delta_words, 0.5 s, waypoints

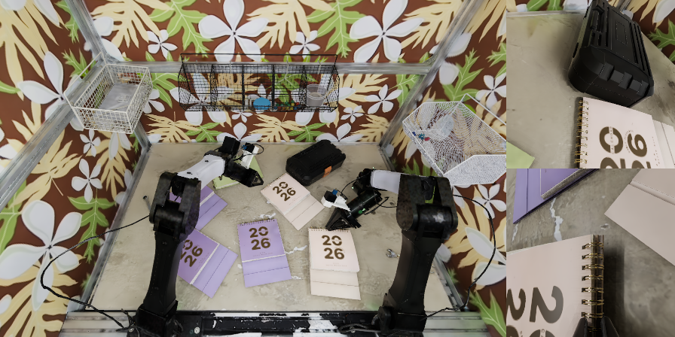R 276 762 345, -71 62 -34, 2 49 87, 13. L 21 734 525, 71 69 12, 57 -47 -67, 34. Camera 795, 0 78 63, 100 0 0

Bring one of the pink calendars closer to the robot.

R right 5 down 14 near 15 tipnear 3 ccw 2 tipright 2 close 13 L right 0 tipaway 0 open 1
